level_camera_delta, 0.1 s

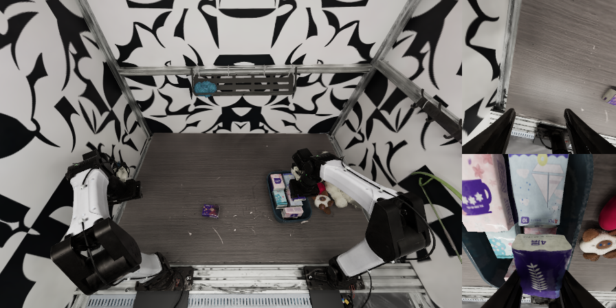R 287 709 342, 0 100 2, 100 0 7, 41. L -389 637 297, -3 99 14, 97 -1 26, 70. Camera 801, 0 78 63, 100 0 0

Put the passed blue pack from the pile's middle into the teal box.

R501526498497499499489 L500500500500500500501
